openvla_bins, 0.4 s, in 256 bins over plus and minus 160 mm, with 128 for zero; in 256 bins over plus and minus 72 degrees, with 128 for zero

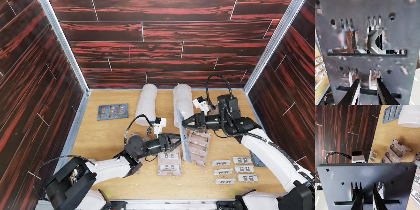R 115 80 705, -93 11 34, 35 40 85, 12. L 98 135 679, 96 -29 -2, -14 -42 -90, 23. Camera 890, -1 -63 -78

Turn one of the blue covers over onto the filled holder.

128 128 128 128 128 128 0 101 134 136 128 127 129 64
